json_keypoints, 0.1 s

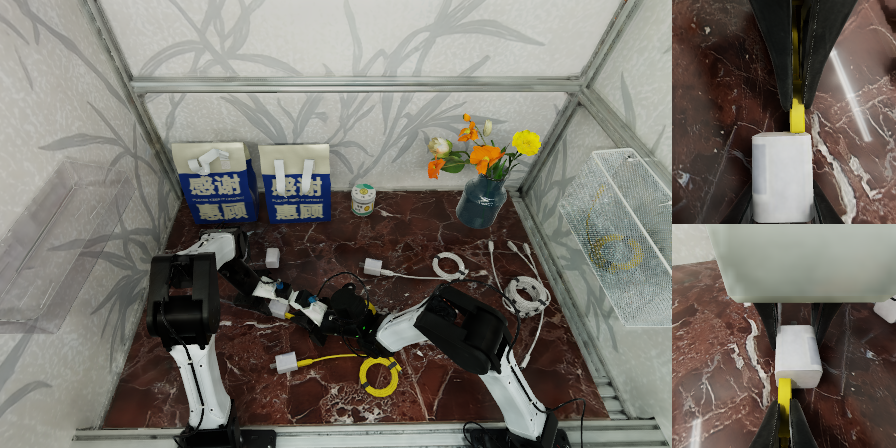R 284 181 20, 29 88 -38, 95 -32 -1, 8. L 316 247 21, -16 -46 -87, -95 32 1, 35. Camera -111 84 875, 63 -1 -77, 0 -100 1
{"right": {"points": [248.5, 75.8, 65.7, 270.2, 185.6, 20.3, 297.0, 176.6, 20.0]}, "left": {"points": [334.9, 302.1, 125.7, 289.6, 255.6, 21.2, 341.6, 238.1, 20.8]}}

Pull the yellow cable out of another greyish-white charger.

{"right": {"points": [243.1, 51.3, 76.2, 268.9, 156.6, 23.8, 287.7, 150.0, 23.7]}, "left": {"points": [334.4, 302.5, 126.6, 305.4, 250.5, 21.9, 324.4, 244.2, 21.7]}}
